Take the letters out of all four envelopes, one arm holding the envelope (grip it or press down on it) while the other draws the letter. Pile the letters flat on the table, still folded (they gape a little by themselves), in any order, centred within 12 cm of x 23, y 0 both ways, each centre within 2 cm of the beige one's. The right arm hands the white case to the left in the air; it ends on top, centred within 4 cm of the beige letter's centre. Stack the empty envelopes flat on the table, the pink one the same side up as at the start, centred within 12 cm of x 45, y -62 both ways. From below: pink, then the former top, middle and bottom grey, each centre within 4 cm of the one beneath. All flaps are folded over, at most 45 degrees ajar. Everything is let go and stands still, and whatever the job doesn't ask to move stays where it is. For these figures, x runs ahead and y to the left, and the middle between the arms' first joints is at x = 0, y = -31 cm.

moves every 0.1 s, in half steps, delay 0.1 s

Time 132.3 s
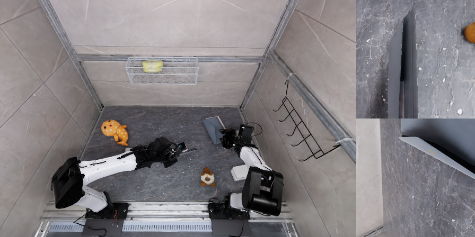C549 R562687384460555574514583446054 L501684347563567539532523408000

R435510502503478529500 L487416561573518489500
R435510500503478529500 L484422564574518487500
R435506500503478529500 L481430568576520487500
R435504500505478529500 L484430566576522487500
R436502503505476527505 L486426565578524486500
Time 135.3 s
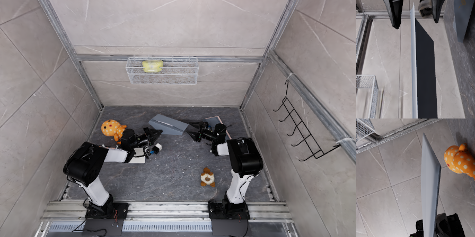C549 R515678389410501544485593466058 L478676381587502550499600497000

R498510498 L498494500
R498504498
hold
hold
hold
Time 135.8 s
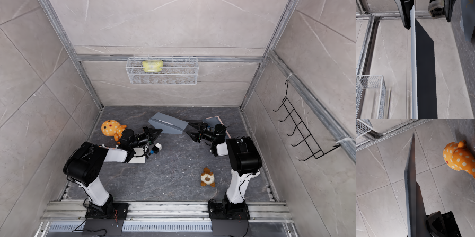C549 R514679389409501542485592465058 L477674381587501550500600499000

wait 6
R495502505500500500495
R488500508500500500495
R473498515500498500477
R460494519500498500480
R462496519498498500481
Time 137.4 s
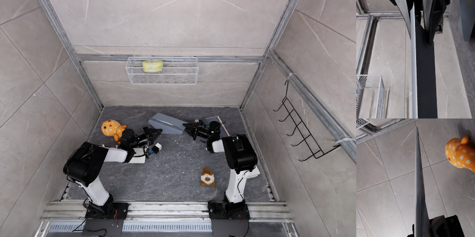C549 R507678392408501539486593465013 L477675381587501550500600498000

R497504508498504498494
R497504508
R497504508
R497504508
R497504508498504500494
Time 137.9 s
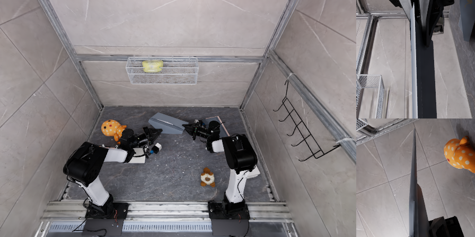C549 R507678392408501539486592465006 L477675381587501550500600498000

R497504508498504500494
R497504506
R497502506
R499502506 L502498498502500500530
R499500506 L502498500502500500530
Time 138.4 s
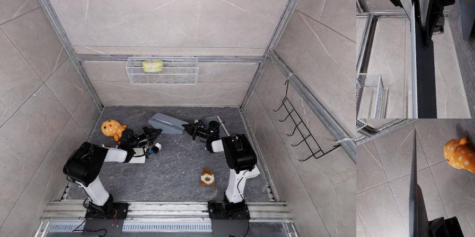C549 R506679393408501540486592464004 L477675381587501550500600497010

L502498500502500500520
hold
hold
hold
R502496498509496496496 L495494481
R502492498516496493496 L491488460502498500500
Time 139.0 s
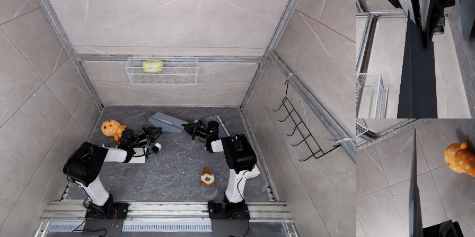C549 R506679393409502541485592464004 L477675381587501550500600498029

R504484501529498487496 L487476441500496500500
R504478501540498483496 L488464435
R502470498546498480496 L491460460496496501500
R502462498553496479496 L493468484489496504500
R503454494557496478496 L495476503484496507500
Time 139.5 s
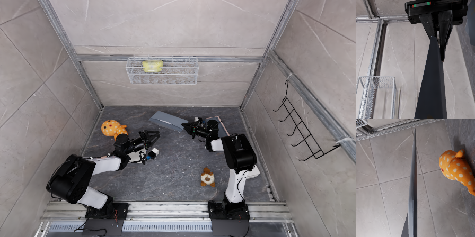C549 R506679395409503541494598479004 L474668370586499551501600500029

R503446492559496478496 L496476509482498507500
R502446488559496478496 L498468512487498506500
R500448488559496478496 L496466511487500506500
R501450486559496476496 L499470514487500506500
R501452486559496476496 L499470518487500506500
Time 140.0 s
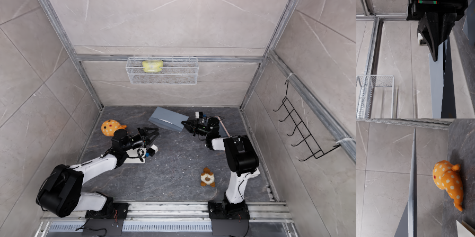C549 R506674395409503542509599513004 L474661371586506551497600493029

R501450484559498476496 L505484529487500506500
R499450484559498478496 L511494539487500506500
R497454481559498478496 L518504548487500506500
R496456479559498478496 L520514555485500505500
R494462479550498481496 L518514546487500506500
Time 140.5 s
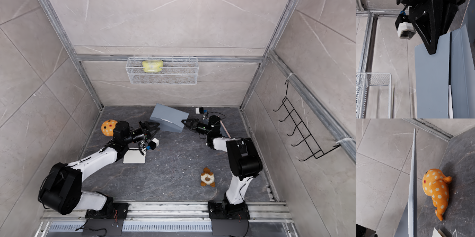C549 R506668393409503542523587543004 L476659378585512551494599487029

R493464480542498483496 L515508537491500504500
R496476487520498493496 L510506524
R499486492502498500496 L507508518498500500500
R502494498482500511496 L504518513502500498500
R504502503467500516496 L504522513505500497500
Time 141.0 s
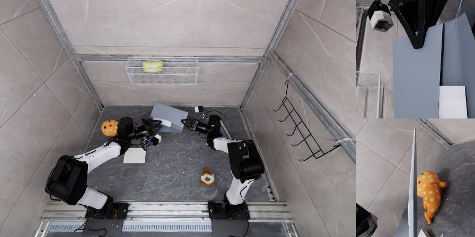C549 R505666392409503541526581553004 L478661382585515551493598483029

R505508505455500522496 L504526511507500497500
R507516507449500525496 L504532509507500495500
R506518509446498527496 L504536509511500496500
R507516507448498527496 L504540509513500494500
R507514505448500527496 L504550511516500493500
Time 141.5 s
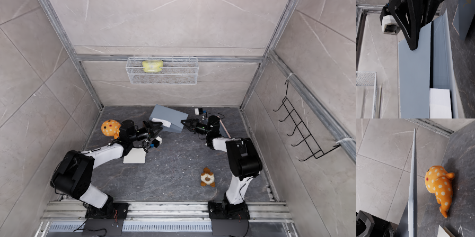C549 R505671394409504541515596525004 L478668383585512551494599487029

R508510501450500527496 L504556511518500491500
R506502499466498520496 L504536509516500493500
R507504497472498517496 L502526509518500491500
R507504495477498514496 L502512509520500489500
R507504495481498513496 L503520507516500491500
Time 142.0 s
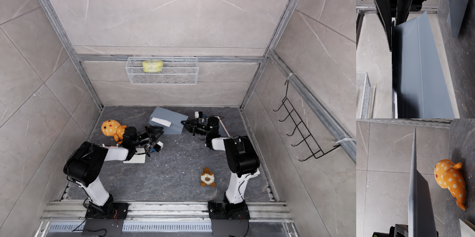C549 R505673395409503541504600502004 L479678384585505552497600494029

R507502493488498508496 L502520502509500494500
R507502493493498505496 L502506502507500495500
R507502493 L500494502505500495500
R507502493 L500496502
R507502493 L502496502
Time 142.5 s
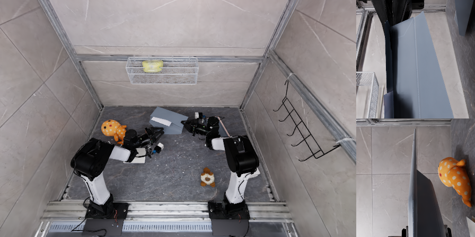C549 R505673395409502541501600497004 L479679385585501552499600500029

R505504493 L502492502
R501504492 L502486502
R499504494 L500482502
L500474502
L501472504
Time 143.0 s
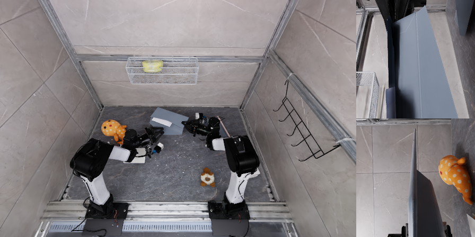C549 R506674394409502540501600497004 L479679384585502552499600499029

L501476504
L503480507
L503484507
L503484507
L501482506
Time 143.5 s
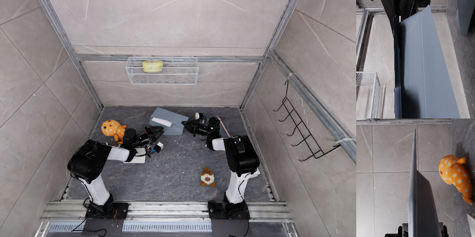C549 R506674394409502540501600497004 L479677384585502552498600498029

L501482506
L501484506
L502490502
hold
hold
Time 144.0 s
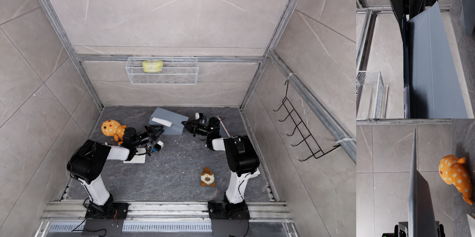C549 R506674394409502540501600497004 L479675385585501552500600498029

hold
L495500505
L492498513
L494498523
L494500531
L502508535
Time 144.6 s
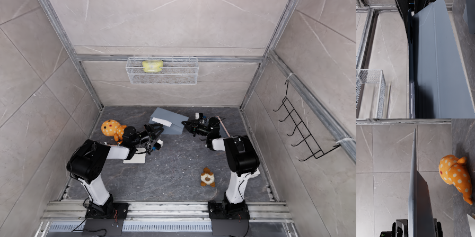C549 R506674394409502540501600497004 L478672388585499553501600501029

L510522536495502503500
L513530529491502504500
L510528522491502504500
L506524511493502503500
L505524507493502503500
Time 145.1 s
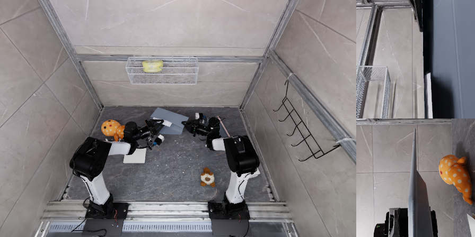C549 R506674394409502540501600497004 L479670393585499553501600501029

L503528505493502503484
L503528505493502503484
L504526503493502503491
L504522503
L504522503
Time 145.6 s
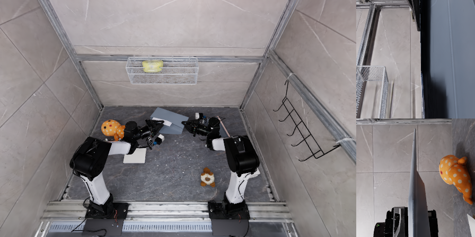C549 R506673394409502540501600497004 L479671393585500553501600500014

L504520503
L502516500498502502491
L502506500500502500491
hold
hold
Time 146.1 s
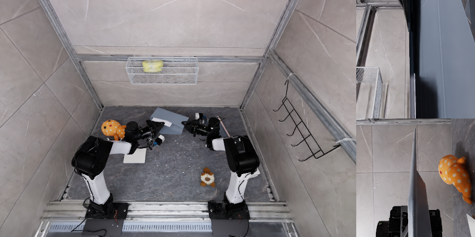C549 R506674394409502540501600497004 L480674393586501552500600498002

hold
hold
L498500500502500500496
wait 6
L494500489
L490498478
L478496451
L469492427
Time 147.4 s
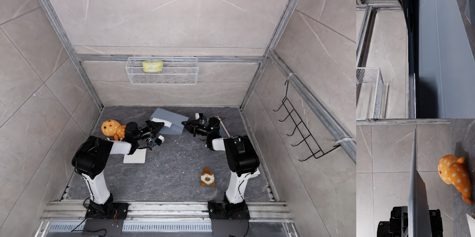C549 R506674394408502540501600496004 L479674392586501552500600499001

R502496502 L475490438
R502496502 L475488436498500502499
R502496502 L474488434496500501499
L471490427
L472490432493500503499
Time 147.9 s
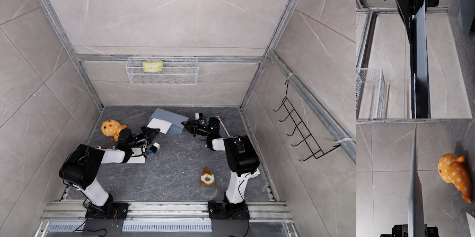C549 R506674394408502540501600497004 L474673380585502552499600497001

L476498441491500504499
L479506447487500504499
L484510454487502504499
L486516463487502506499
L489516470487502504499
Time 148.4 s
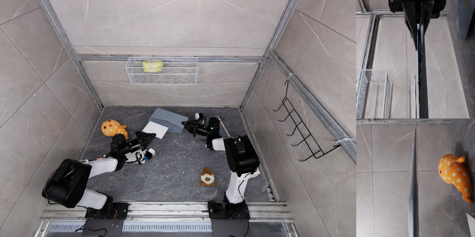C549 R506674394408502540501600497004 L469671369585504552498600495001

L489514472489500504499
L491514472489500504499
L491512472491500504499
L491510474491500502499
L490512476491500502499
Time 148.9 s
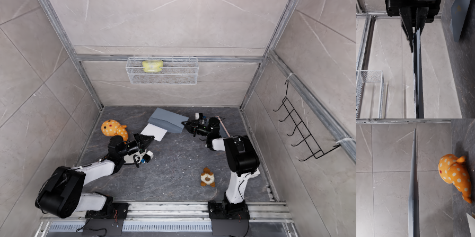C549 R506674394408502540501600497004 L468671366585507552497600492001

L493514480491500502499
L497512485493502503499
L498512487493502503499
L498510487
L498508487
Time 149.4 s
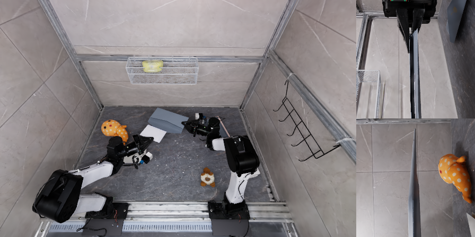C549 R506674394408502540501600497004 L467672365585509552496599490001

L498504489
L498504489
L499506494
L499506496
hold
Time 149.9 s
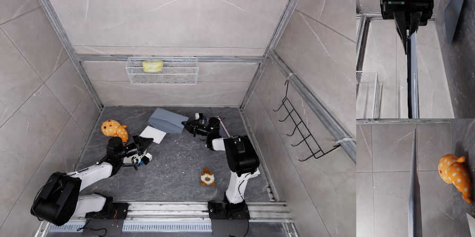C549 R506674394408502540501600497004 L467672363585510551495599489001

hold
hold
hold
L492504499496496499499
L485512495492492501499
L466526488481484503499
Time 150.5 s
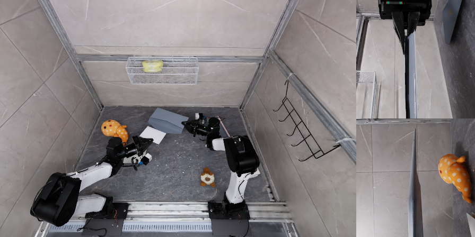C549 R506674394408502540501600497004 L466673363585511551495599488001

L450540485468478506499
L434552482458470507499
L430564481451468509499
L427578478445466510499
L427586476441466510499
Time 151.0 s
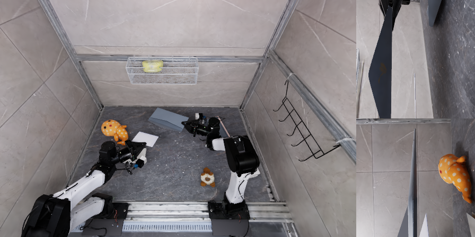C549 R506674394408502540501600497004 L454678359576523561495596471001

L426588472439466509499
L427590468439466509499
L437592468446470508499
L450586473454476506499
L467572478467484504499
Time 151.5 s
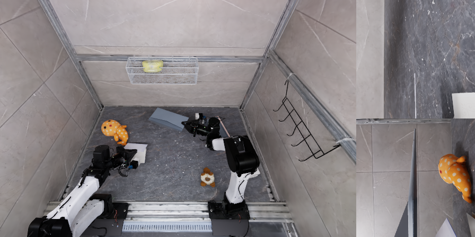C549 R506674394408502540501600497004 L442689355562543566498584446001

L482562487477490502499
L491550494487494502499
L494542499493496503499
L495530505
L494518509
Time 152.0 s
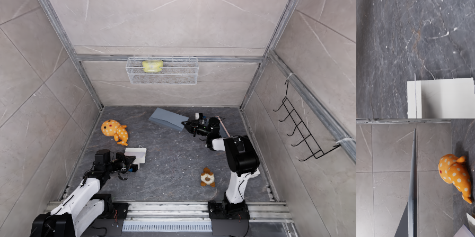C549 R506674394408502540501600497004 L439701351559553562500576435001

L496510511
L496508511
L496510511
L496514509
L496512509
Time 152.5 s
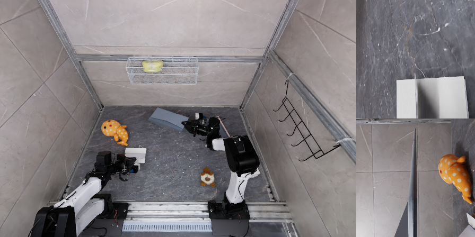C549 R506674394408502540501600497004 L439705351558553562500576435001

L496504509
L496498509
L498496510
L499498508
L499500506
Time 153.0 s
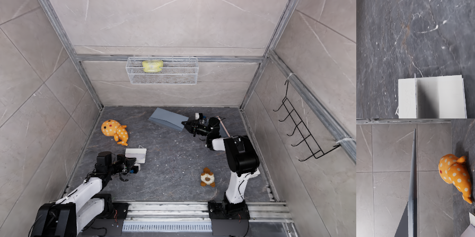C549 R506674394408502540501600497004 L438706352558552563500577436001

L499500504
hold
hold
hold
hold
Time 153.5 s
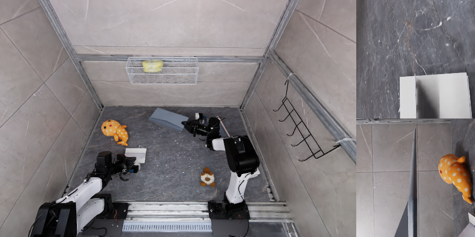C549 R506674394408502540501600497004 L438705353557552564500577436001

L500502500498500500515
L500500500498500500515
L500500500498500500512
hold
hold
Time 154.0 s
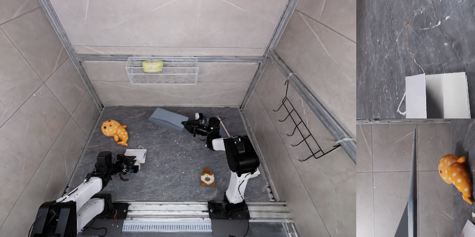C549 R506674394408502540501600497004 L438706353557553563500577436015

hold
L500506502492500499500
L499514504484500499500
L501526508472500499507
L501530514465500500507
L502530513465500500507
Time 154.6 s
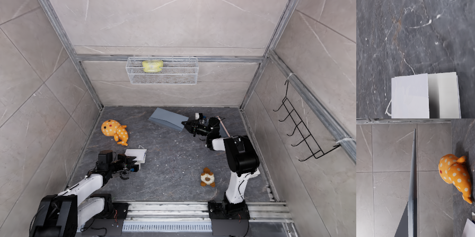C549 R506674394408502540501600497004 L438710353557560556500568427021

L501526508470500498500
L499514504482500499500
L500506500488500498500
L503498486
L504494478
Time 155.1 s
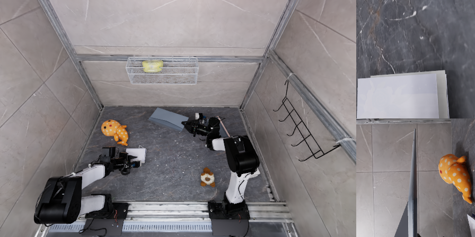C549 R506674394408502540501600497004 L438714354557567548500558418024

L503472464
L503460452
L509436453494502499500
L515424462488504498500
L540420493488512498494
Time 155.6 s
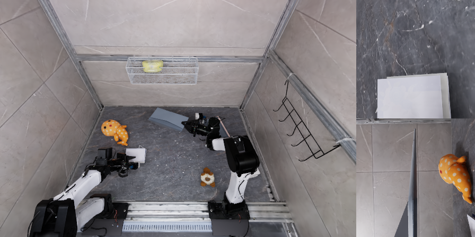C549 R506674394408502540501600497004 L438703350557564551500562422024

L562424516490520498494
L575450524490524500489
L574470530492522501492
L569476535496522499500
L549476529502514498500
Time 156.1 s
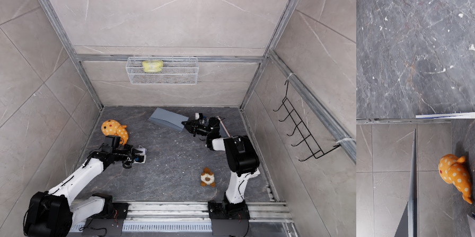C549 R506674394408502540501600497004 L451692354564566539487559421012

L552468536505516497495
L560466538507518497495
L575462546507524497500
L557468535507518497500
L554470540507518497500
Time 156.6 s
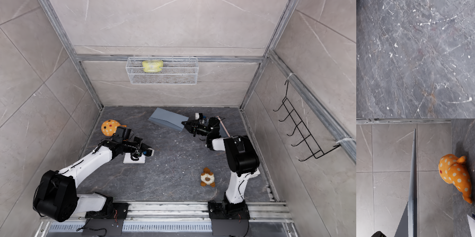C549 R506674394408502540501600497004 L463688361569566531477560423005

L554474547507518497500
L567472557505520497500
L562470562503518496495
L554466563503514496495
L542468557501510496500
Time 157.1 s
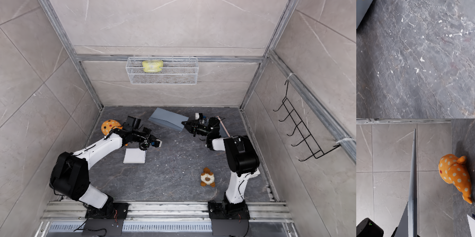C549 R506674394408502540501600497004 L474683375571565528471563428000

L536448547499508496500
L533428541496508497500
L536426547496506497500
L538438550494506497500
L526480525490506500500
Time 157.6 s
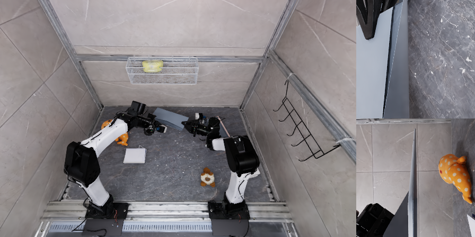C549 R506674394408502540501600497004 L481668389573562530471567432000

L527512529486506501500
L531526540486506499500
L532518545492506499500
L530502536494504499500
L524480527494504497500
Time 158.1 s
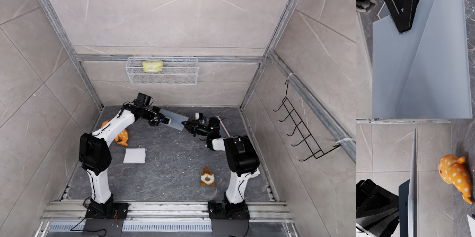C549 R506674394408502540501600497004 L485670398572564527470563429000

L521438518496504497500
L513416505494504497500
L508428489492504499500
L504450480488504500500
L504492478484504501500
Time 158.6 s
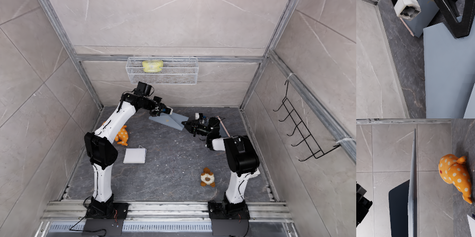C549 R506674394408502540501600497004 L487652403573561531471569433000

L505518483483504503500
L507528485483504503500
L508522491488504500500
L509512494492504499500
L509508494494504497500
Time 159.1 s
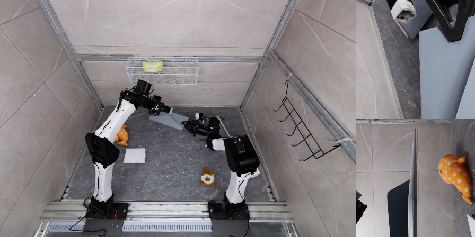C549 R506674394408502540501600497004 L486653401572564527470564429000

L509506496496504497500
L509504498
L504502499
hold
hold
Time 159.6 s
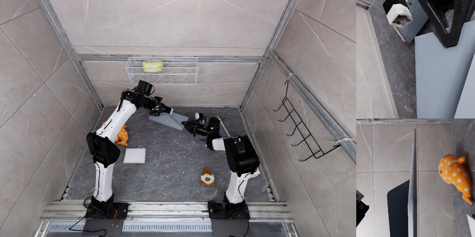C549 R506674394408502540501600497004 L488655401573564524469563428000

hold
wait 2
R523506498498506498496
R545512498496512497496
R570522495495520495496
R583534491491524492496
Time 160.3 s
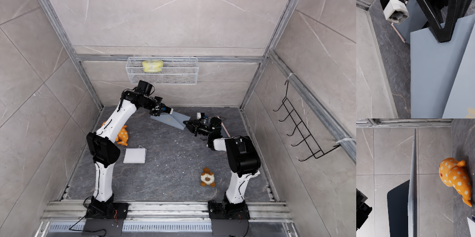C549 R511673394410502544501600497004 L488654401573564524469563428000

R587542492490526490496
R562538493490520490496
R562540493490520490496
R567546490488522490496
R580552486485526491496
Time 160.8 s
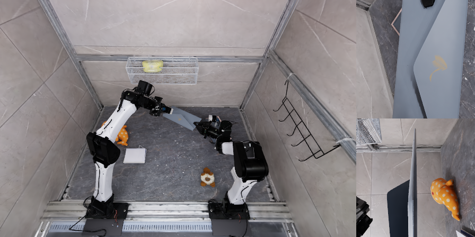C549 R525675394417506556504600496004 L488654401573564524469563428000

R565546490487520492496
R565544492487520492496
R567546490487520492496
R580550484485524491496
R563546487487520494496
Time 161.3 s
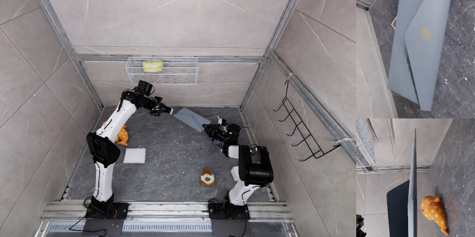C549 R542680394428512569508599491004 L488654401573564524469563428000

R561544487485524493496
R565544488483530491496
R557542486483526493496
R565540492481534492496
R564544494477540494496
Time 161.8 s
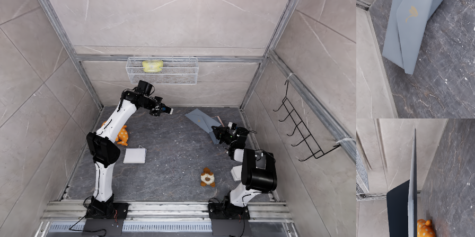C549 R555682393442517580510598486004 L488654401573564524469563428000

R569546490473546493496
R575544489471550493496
R571554491473548493496
R565568490472546495496
R545594488474532497496
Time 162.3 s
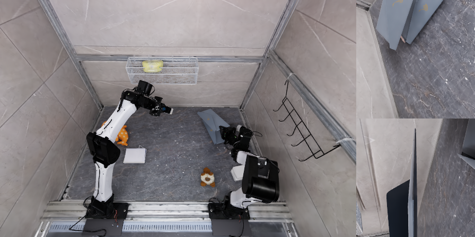C549 R567684394466526590510597476004 L488654401573564524469563429000

R529606487480522500496
R518594489484512501496
R510580490489508502496
R507554493496506501496
R505538495
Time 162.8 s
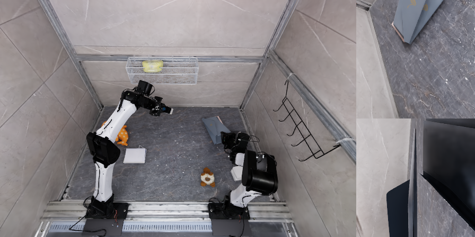C549 R570696393474533591508594468004 L488654401573564524469563429000

R503534492
R501526492
R500528490494502501496
R500532488491502502540
R500534488491502502540
